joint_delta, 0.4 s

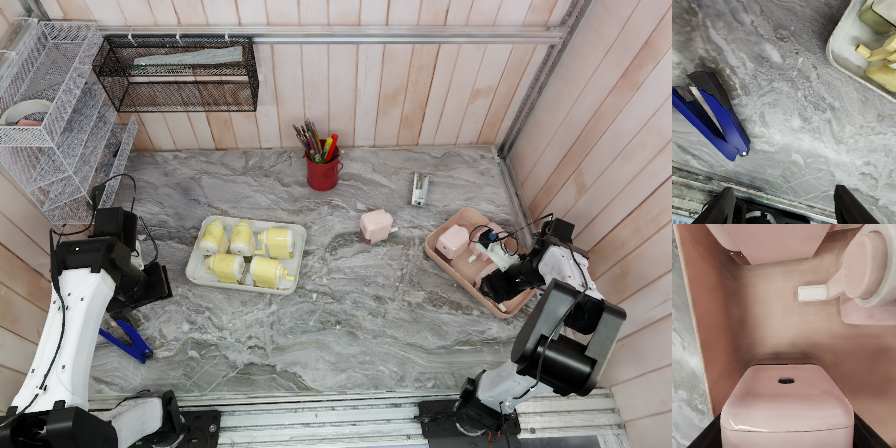R joints -31 90 55 -45 -17 -60, 279 -413 53, 30 17 -94, 50 -86 0, 72. L joints 5 68 65 -76 -2 -15, 217 330 168, 17 6 -98, 34 -94 0, 66. Camera -125 -12 932, 55 -3 -83, -4 -100 1

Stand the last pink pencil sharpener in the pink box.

R512471561412502509501 L500500500500500500501
